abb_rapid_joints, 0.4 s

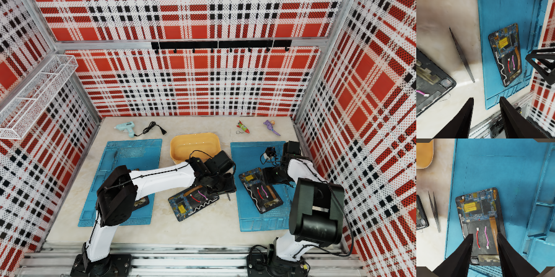R joints -12 90 52 -37 -19 -21, 318 -318 68, 31 26 -91, 21 -96 -20, 39. L joints -59 122 96 -35 8 -61, 255 -152 91, 13 -47 -87, -3 -88 47, 43. Camera -135 -86 873, 65 2 -76, 1 -100 -2
T_ROB_R: MoveAbsJ [-12.4,89.7,52.2,-37.4,-18.9,-20.8], vmax, fine, tool0;
T_ROB_R: g_MoveTo 39.4;
T_ROB_L: MoveAbsJ [-58.7,121.5,95.7,-35.4,7.7,-60.7], vmax, fine, tool0;
T_ROB_L: g_MoveTo 42.6;

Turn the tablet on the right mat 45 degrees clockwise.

T_ROB_R: MoveAbsJ [-23.7,104.5,64.9,-58.0,-22.8,-43.2], vmax, fine, tool0;
T_ROB_R: g_MoveTo 43.2;
T_ROB_L: MoveAbsJ [-64.8,133.8,102.1,-13.2,0.7,-87.0], vmax, fine, tool0;
T_ROB_L: g_MoveTo 42.5;
